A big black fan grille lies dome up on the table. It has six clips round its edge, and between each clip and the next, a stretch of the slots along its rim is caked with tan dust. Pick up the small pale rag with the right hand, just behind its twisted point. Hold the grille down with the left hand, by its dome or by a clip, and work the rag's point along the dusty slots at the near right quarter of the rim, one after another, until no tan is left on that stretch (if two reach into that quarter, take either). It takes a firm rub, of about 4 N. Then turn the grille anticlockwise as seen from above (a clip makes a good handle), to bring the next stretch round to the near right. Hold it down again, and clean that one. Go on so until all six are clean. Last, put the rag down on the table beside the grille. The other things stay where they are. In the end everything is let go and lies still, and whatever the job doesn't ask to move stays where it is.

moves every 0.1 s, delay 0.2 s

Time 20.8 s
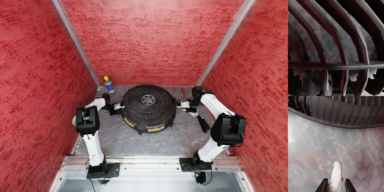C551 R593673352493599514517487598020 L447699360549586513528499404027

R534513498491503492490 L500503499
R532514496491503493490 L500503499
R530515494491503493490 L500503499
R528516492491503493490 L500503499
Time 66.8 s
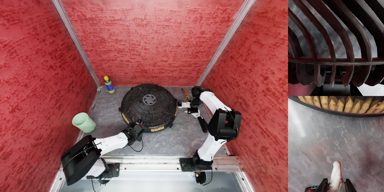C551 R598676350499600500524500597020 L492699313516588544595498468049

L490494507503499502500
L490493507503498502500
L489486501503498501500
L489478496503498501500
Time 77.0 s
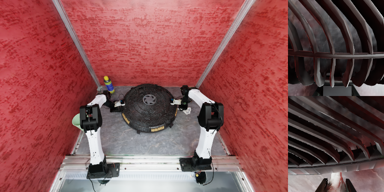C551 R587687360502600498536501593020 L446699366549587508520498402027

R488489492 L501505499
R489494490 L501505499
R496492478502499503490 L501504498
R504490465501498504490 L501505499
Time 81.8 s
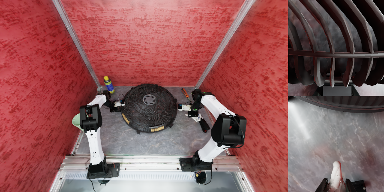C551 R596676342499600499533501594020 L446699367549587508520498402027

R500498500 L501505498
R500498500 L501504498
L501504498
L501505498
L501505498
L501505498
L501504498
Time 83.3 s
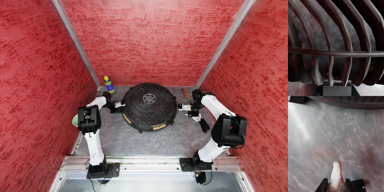C551 R596675342499600500533500594020 L448699363548586516533500406027

L503498457492468501490
L505499455492467502490
L501498466492472502490
L502499467493471502490
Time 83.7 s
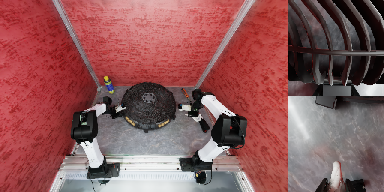C551 R596675342499600500533500594020 L452699351544586526551499414027

L503499466493469502490
L501499467493470502490
L504499467493469502490
L507500468495467502490
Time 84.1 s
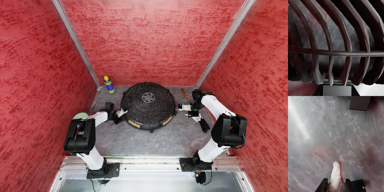C551 R596675342499600500533500594020 L457699341539586532564499424027

L504500470495468501490
L505499472495466501490
L508498473496465501490
L503498477496467501490
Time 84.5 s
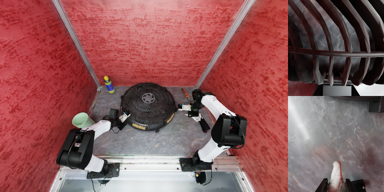C551 R596675342499600500533500594020 L465699333534586538575499434027

L504498478497465501490
L507497480498464500490
L500497484498466501490
L499497486499465500490
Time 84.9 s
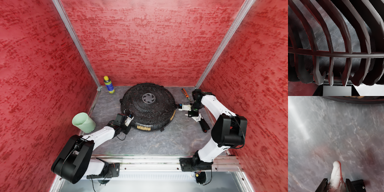C551 R596675342499600500533500594020 L474699325527586542585499447027

L501496487500465500490
L503496487500464500490
L503496489500465499490
L498495495500469499490
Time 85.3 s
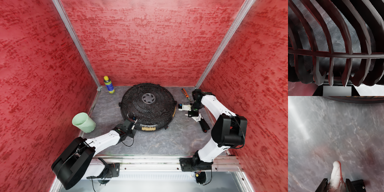C551 R596675342499600500533500594020 L483699318520587546592499462027

L495495499501472499490
L492496500500482500490
L491496500499492501490
L493497499499501502490
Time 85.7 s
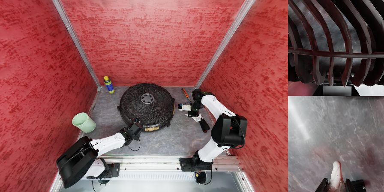C551 R596675342499600500533500594020 L487699315515586548596499473027

L496497497498508502490
L496497497498508502524
L495497498498507502524
L495496499500505502518
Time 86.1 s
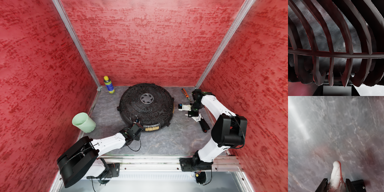C551 R596675342499600500533500594020 L487699315516587546596498471032

L493496500500502503500
L492496500501501503500
L492496501501501503500
L490488496501501503500
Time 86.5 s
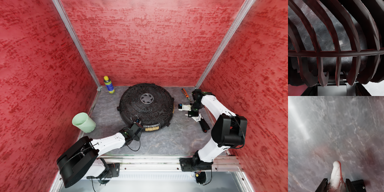C551 R596675342499600500533500594020 L488699314518587545594498467049

L491481491
L492465484
L494454481
L496463486
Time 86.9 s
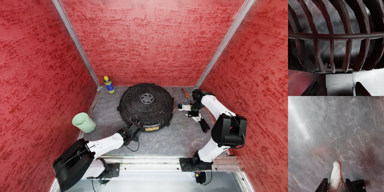C551 R596675342499600500533500594020 L485696312516589543594499466049

L498475495502498500500
L499488502502497501500
L501491505503497500500
L504489509505497499500
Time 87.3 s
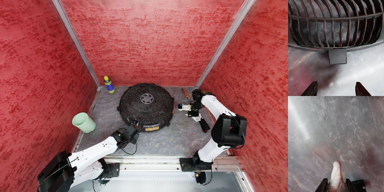C551 R596675342499600500533500594020 L483689306516590542594500465049

L506488510505497498500
L506488509505498498500
L504491507504499499500
L502496504
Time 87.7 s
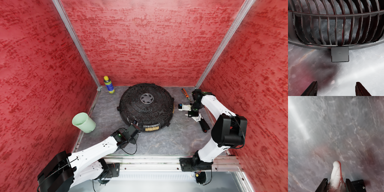C551 R596675342499600500533500594020 L483687307516589544594500466049

L501498503
L502498502
L502498502
L502498501
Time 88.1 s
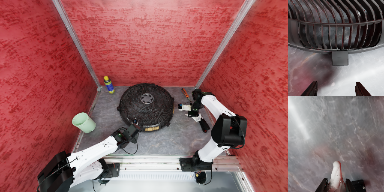C551 R596675342499600500533500594020 L483687308515588545594501467049

L502499501
hold
hold
hold
hold
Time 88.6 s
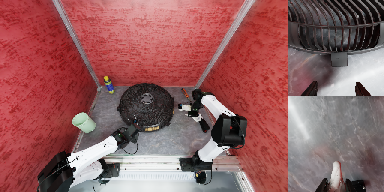C551 R596675342499600500533500594020 L484686308515588546594501467049

R499501504 L492497501500503500500
R498501509 L484495502500506500500
R496502518500499500490 L471493507499511499500
R495503526501498500490 L461495508498516500500
R494504531 L452502509496523502500
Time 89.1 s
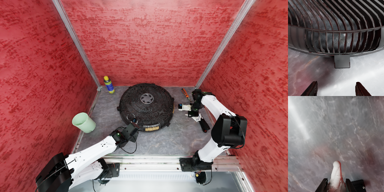C551 R596675343499600500533500594020 L481683312518586548594499466049

R493505530500498500490 L450507509495530503500
R491505531500497500490 L451508515495536503500
R489505529500497500490 L455505523496541501500
R489506527499497500490 L462501535497545498500
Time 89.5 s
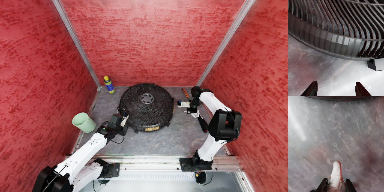C551 R597676352499600502533498595020 L460682321520587545590501456049

R489506527499497500490 L465500541499546497500
R489507526499497500490 L472501543500546495500
R488509526499497500490 L476503542499544495500
R486511524498497500490 L483505541498541494500
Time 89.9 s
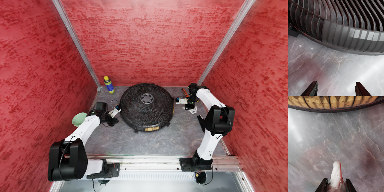C551 R595677362500600504530496595020 L442682340531589534571502430049

R485513524498497500490 L487507538497537493500
R483515521 L494509530496532493500
R482517519 L499510523494528492500
R486513512 L505512512492523492500
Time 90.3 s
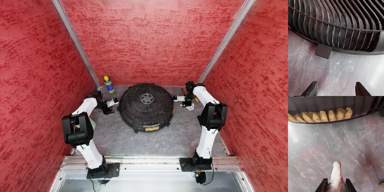C551 R592680370499600505527495596020 L433682362539589525543506410049

R490510507 L508513506492518491500
R494506502 L511511491491512491500
R496504502 L513509484491508491500
R495505502 L513506481492505491500
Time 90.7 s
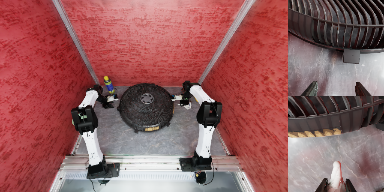C551 R590682373499600504526496596020 L431685372542589517526507404049

R496505502 L512505485493503491500
R496505501 L511505487494502491500
R497504500 L511505488494501491500
R498501499 L509505490495501493500
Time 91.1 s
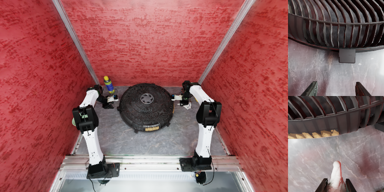C551 R589683373499600503527497596020 L432685370544589513523504403049

L506504493496500495500
L503503495497500497500
L501502497
hold
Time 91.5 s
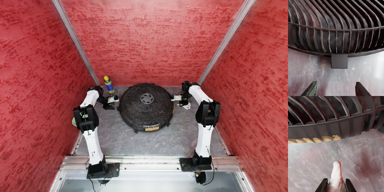C551 R589683373499600502527498596020 L435686368549587509522498402049

hold
L498500501
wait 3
R499500501 L507511501
R498500501 L514521502
R498500501 L514521502
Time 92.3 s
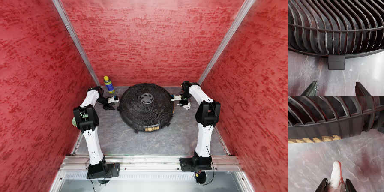C551 R589683373499600502527498596020 L435686367550586508522497402049

R496501500 L516521505
R495502500 L515518508503500501500
R495502500 L512517506
R495503500 L510515506
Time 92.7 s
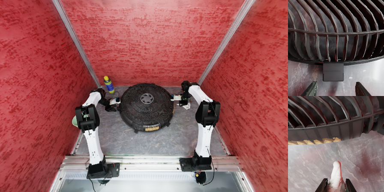C551 R588683373499600503527498596020 L439693367550586507521496402050

R494504500 L509514506
R494504501 L508513504501499501495
R493505501 L507511502500499500495
R495505501 L505507502500499500491
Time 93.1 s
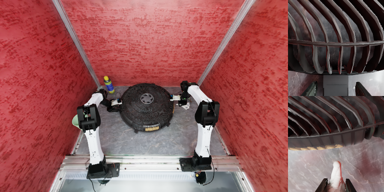C551 R586683373499600503526498596020 L440696368550586509521497402048

R498505501 L504505501500499500493
R500505501 L504505501
R501505501 L504505500
R501505501 L504504500
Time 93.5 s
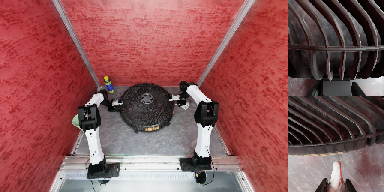C551 R585683373499600503526498596020 L441697368549586509522498402039

R501505501 L503502500
R501505500 L502500500500500501472
R501505499 L501500500500500501472
R501504498 L500500499500500500485
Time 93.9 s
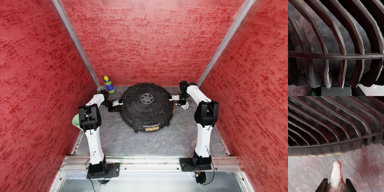C551 R584683374499600504527497596020 L442698368549586509522498402027

R501502498 L500500499500500500485
L500500499500500500485
R497500500 L500501499
R494500500 L500503499
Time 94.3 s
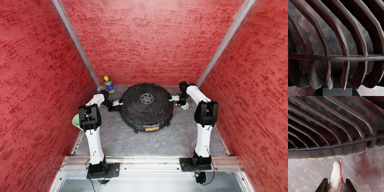C551 R585684373499600503527498596020 L442698368549586509522498402027

R491500500 L500504499
R489499500 L500506499
R489498501 L500507499
R492498501 L500507499
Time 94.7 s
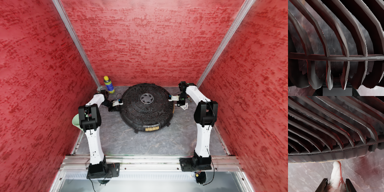C551 R583685373499600502527498596020 L442698368550586510522498402027

R492498501 L500507499
R492498502 L500507499
R492498502 L500507499
R492498502 L500507498
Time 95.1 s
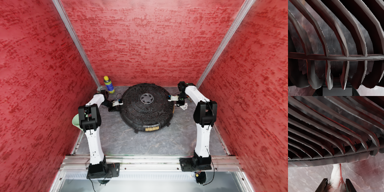C551 R583685373500600502528498596020 L442698368550586510522498402027

R492497502 L500507498
R492497502 L500507498
R493497502 L500507499
R493498501 L500507499
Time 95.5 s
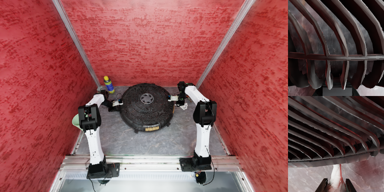C551 R583685373501600502528498596020 L442698368550586510522499402027

R493498501 L500507499
R493498502 L500507499
R493498502 L500507499
R494498502 L500507499
R494498501 L500507499
R493495499 L500507499
R493493497 L500507499
R492497492 L500507499
R492500488 L500507499
R502498477 L500507499
